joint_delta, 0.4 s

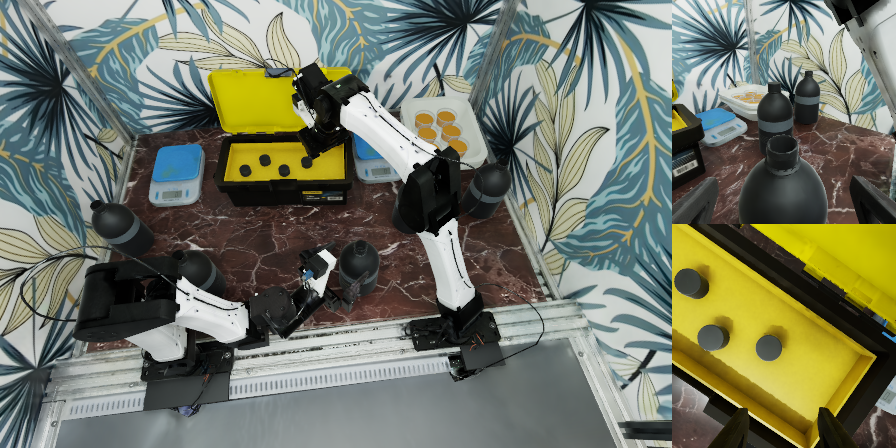R joints 32 124 129 -70 3 3, 434 -34 195, 36 19 -91, 49 -87 1, 46. L joints -86 91 22 72 -34 2, 125 -67 181, 62 -78 1, -78 -62 1, 90. Camera -181 -28 852, 51 -4 -86, -10 -99 -2

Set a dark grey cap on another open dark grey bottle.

R507554526549484477501 L500494500495503497499
